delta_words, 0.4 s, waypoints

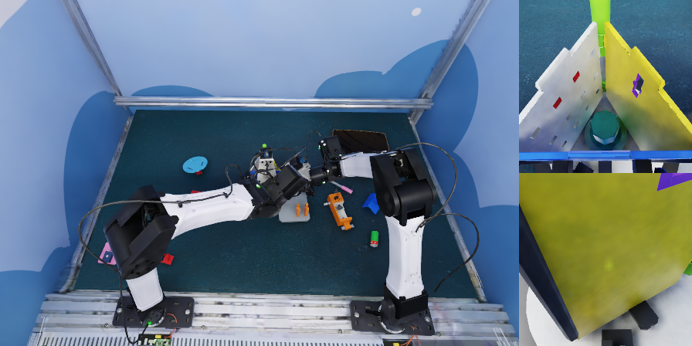R 79 799 499, -90 43 -4, -5 0 100, 6. L 15 709 458, -2 64 77, 100 1 3, 50. Camera 847, 0 82 57, 100 0 0

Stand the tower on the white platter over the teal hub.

R near 1 ccw 1 close 4 L right 2 down 8 tipaway 0 close 18
